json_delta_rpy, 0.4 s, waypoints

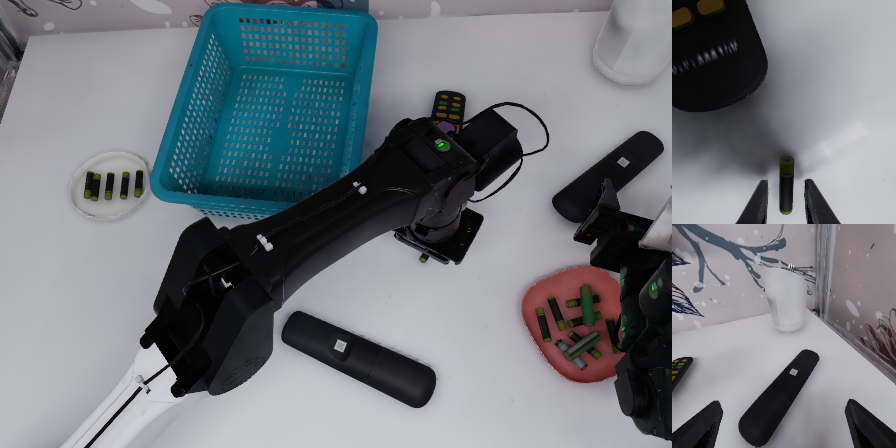R 365 -343 127, 96 -23 -16, -25 -96 -10, 87. L 359 -107 23, 16 -9 -98, -50 -87 0, 23. Camera 10 -15 724, 47 4 -88, 3 -100 -3

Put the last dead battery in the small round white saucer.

{"right": {"position": {"x": 0.0, "y": -0.1, "z": 0.2}, "rotation": {"roll": 0.0, "pitch": -0.1, "yaw": 0.0}}, "left": {"position": {"x": -0.8, "y": -0.1, "z": -9.6}, "rotation": {"roll": -0.1, "pitch": 0.0, "yaw": -1.4}, "grip": 0.26}}
